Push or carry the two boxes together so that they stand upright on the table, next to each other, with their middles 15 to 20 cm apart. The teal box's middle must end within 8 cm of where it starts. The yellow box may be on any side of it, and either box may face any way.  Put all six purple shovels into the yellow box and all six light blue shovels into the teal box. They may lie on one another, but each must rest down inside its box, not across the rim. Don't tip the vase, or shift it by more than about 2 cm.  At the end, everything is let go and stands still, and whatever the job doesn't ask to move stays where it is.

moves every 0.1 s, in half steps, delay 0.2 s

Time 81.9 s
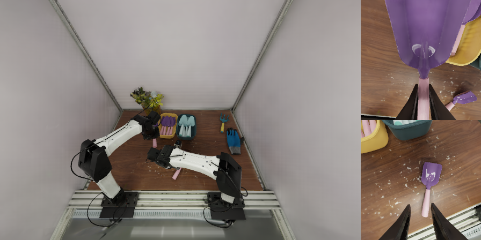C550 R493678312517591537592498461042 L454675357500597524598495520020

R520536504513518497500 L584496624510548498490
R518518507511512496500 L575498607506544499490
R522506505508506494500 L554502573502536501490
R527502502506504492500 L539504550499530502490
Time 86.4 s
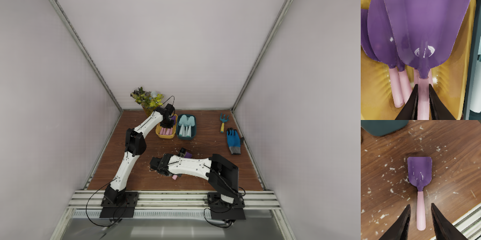C550 R498688310525589539586498448043 L475695388508598521599496483020

R497570500 L509472530519496490517
R493582502 L505472522515496492517
R487576503 L502472520512496495514
R486566504 L500468516511496493500
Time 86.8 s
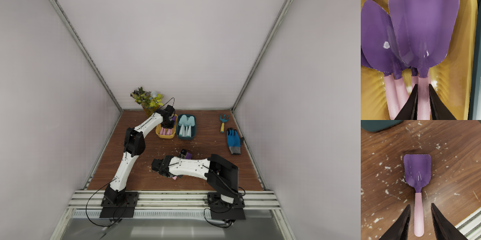C550 R500693309526588539586498449043 L476697391511596525598494483028

R486544504502500504460 L500440513509496495500
R489532504502500504460 L498416509509496495500
R493524502500500503478 L487374494509496495500
R495532496 L474350478508494496500
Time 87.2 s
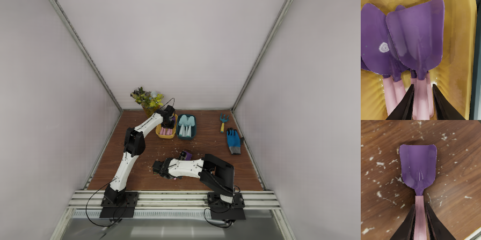C550 R499699310525588540586499449012 L477696391511596527598493483035

R495514493493502502500 L440370437504492501509
R495496493493502502500 L411386410504488501509
R495456493493502502500 L387424388506486502516
R495416493495500503500 L389448402513486500511
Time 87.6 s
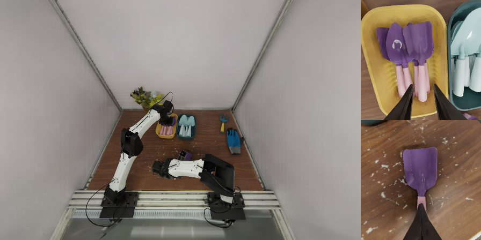C550 R499699311525587542586500449000 L473682386511596526598493484041

R485374511498494509500 L395472413516486500516
R484352528503488513500 L400484417517486501511
R472390575504482511500 L401486415517488501516
R462436614505478507500 L400482414517488501511
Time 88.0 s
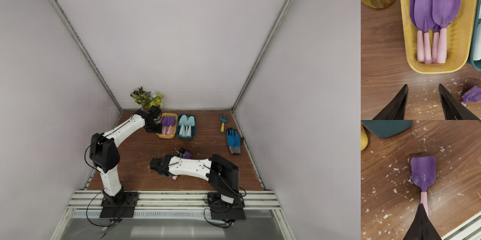C550 R496686311521588543587504450000 L454677364506597524599496490062

R451482649506476505500 L398480416516490503516
R433506663508472506500 L398484413515490504510
R415516668510468510500 L409490419512492505511
R404512670511466515500 L418494424509494505506
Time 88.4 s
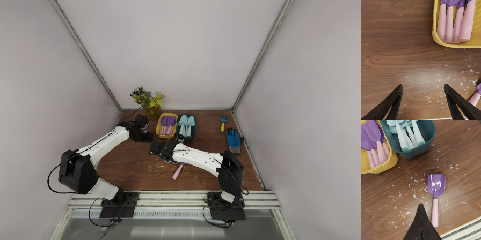C550 R492673328513587547589511455000 L437676347503596527600497497082

R398508670512464520500 L438494446509498505500
R397506672512464523500 L453498456506500505500
R398506673512464523500 L473500473
R400508671512466523500 L484502484
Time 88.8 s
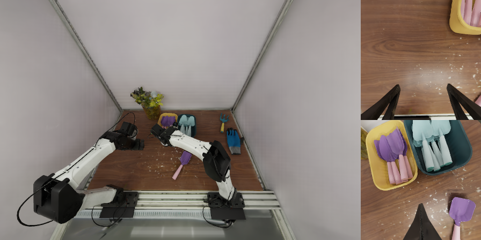C550 R482674353504585552593517466000 L425675335501595531600499501090

R407508656512468520500 L491502492
R416510638510468519500 L492502494
R434512604507472514500 L492502494
R450516576504476511500 L492502494
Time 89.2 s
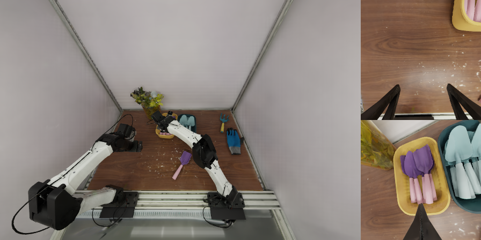C550 R470674379490582557594527478000 L423675333500595531600499500090

R471522541499482504500 L492502494
R482524519496486502500 L494502495
R491526508494490501500 L494502495
R491522508497492503500 L495500496
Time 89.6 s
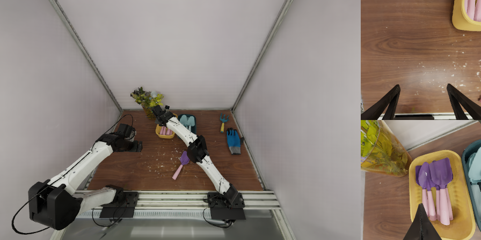C550 R463673390481578559594532486000 L423675333500595531600500500090

R490522512499494504500 L495498496
R489520514499494504500 L495498496
R485498518504494508500 L495498496
R485496518505494509500 L496498499
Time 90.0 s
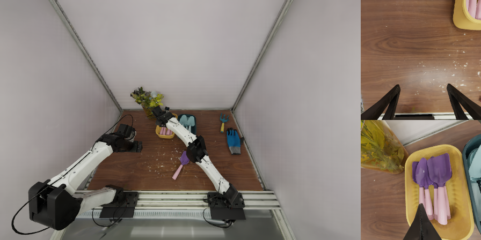C550 R464677389483581556595529487000 L423676333500595531600500500090

R486512517502494507500 L496498499
R487518515501494506500 L496498499
R485498518505494509500 L496498499
R485498518505494509500
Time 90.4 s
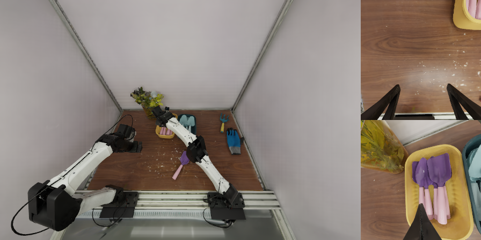C550 R464677389483581556595529487000 L423676333500595531600500500090

R485498518505494509500
R483488520505496512500
R482482522507496514500
R482482522507496514500
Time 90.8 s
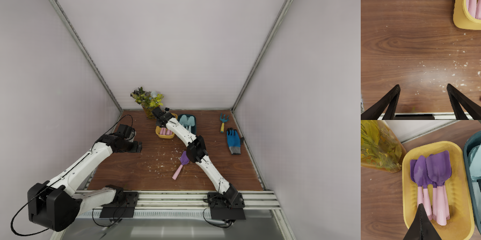C550 R464679389484582555595527487000 L422676332500595531600500500090

R482484522507496514500
R482484522507496514500
R482484522505496512500
R482484522505496512500
R483488520505496512500
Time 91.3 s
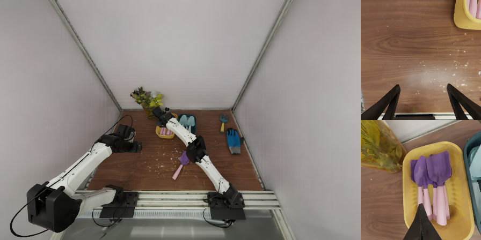C550 R464678389484582555595527487000 L422675332500595532600500500090

R487512515502496507500
R490526512499496504500
R487510515502496507500
R483496520505496512500
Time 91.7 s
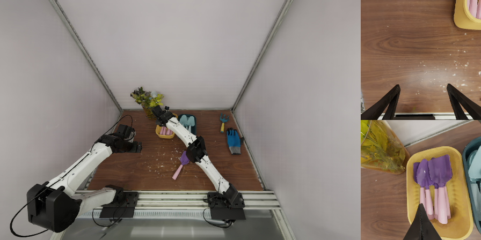C550 R464675389483581557595529487000 L422675332500595532600500500090

R483492520505496512500
R483492520505496512500
R482480522507496514500
R482480522507496514500
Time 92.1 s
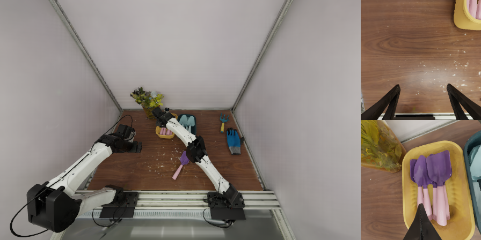C550 R464679389484582555595527487000 L422675332500595532600500500090

R493478496507496514500
R506486471507496511500
R523482431505500509500
R517442423514506517500
